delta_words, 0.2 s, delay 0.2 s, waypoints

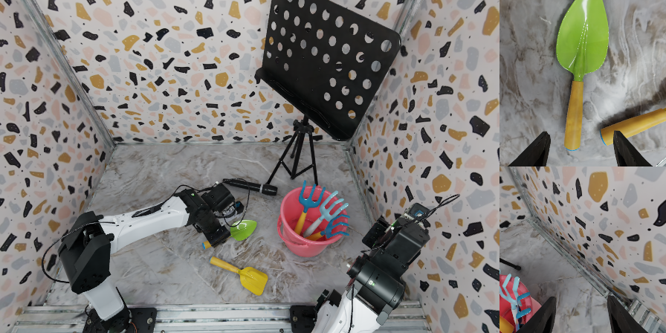R 372 581 280, 61 48 64, 72 0 -69, 50. L -93 791 371, 18 97 14, 58 1 -81, 60. Camera 881, 1 76 64, 100 -1 0

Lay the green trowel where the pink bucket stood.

R right 0 tipaway 0 close 1 L left 6 down 12 away 5 cw 3 tipright 1 close 1
